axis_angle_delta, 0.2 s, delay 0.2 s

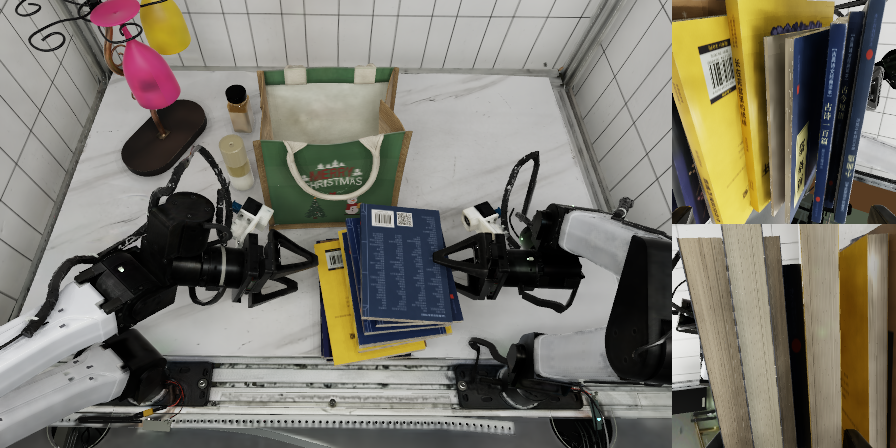R 153 -161 144, 8 99 -12, -7 -11 -99, 53. L 132 54 160, 10 -91 -40, 6 -40 92, 84. Camera -118 0 752, 49 0 -87, 1 -100 0

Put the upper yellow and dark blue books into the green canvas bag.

right position: -0.2 -0.3 -1.6; rotation: 0.17 -0.95 -0.26 1.8; gripper: 3.2
left position: 0.0 0.0 0.0; rotation: 0.11 -0.90 -0.42 0.1
